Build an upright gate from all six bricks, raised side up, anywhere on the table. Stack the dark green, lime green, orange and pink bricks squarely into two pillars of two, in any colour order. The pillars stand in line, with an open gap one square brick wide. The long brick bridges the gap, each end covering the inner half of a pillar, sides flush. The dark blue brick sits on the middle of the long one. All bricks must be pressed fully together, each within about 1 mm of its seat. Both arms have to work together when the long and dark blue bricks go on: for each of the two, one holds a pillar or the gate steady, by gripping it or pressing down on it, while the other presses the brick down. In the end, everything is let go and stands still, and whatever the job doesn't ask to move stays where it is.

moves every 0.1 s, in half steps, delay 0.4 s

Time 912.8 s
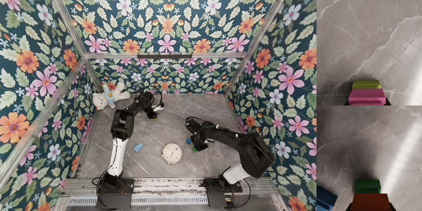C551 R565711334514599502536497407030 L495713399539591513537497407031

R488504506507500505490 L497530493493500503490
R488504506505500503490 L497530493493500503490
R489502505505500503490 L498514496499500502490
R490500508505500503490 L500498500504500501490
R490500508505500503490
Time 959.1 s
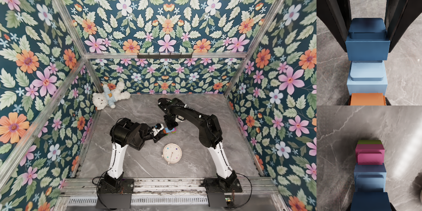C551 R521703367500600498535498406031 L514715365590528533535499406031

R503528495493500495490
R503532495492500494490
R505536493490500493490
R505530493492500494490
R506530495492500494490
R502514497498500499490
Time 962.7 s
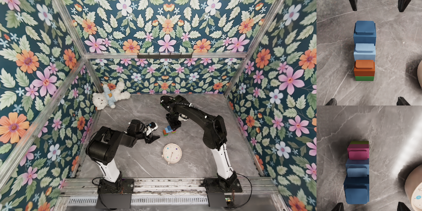C551 R525694364501600498535498406055 L500706358585544530535497406063

L501494503
L501496503
hold
hold
hold
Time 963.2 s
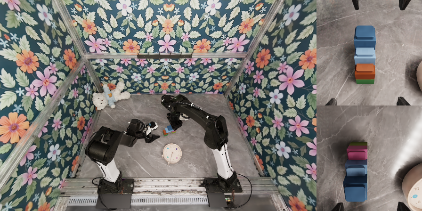C551 R526693364501600498536498407055 L500704359585543530534498406063

hold
hold
hold
hold
hold
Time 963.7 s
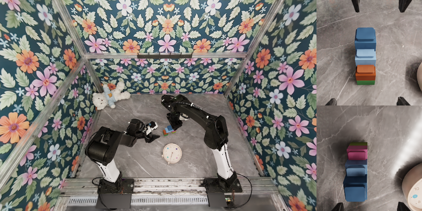C551 R526693364501600498536498407055 L500704359585542530534499406063

hold
hold
hold
hold
hold
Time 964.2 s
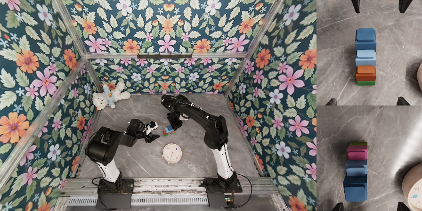C551 R526693364501600498536498407055 L500704359586542530534499406063

hold
hold
hold
hold
hold
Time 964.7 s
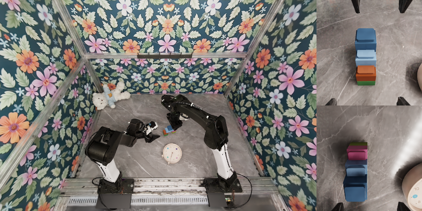C551 R526693364501600498536498407055 L500704359586542530534499406063

done
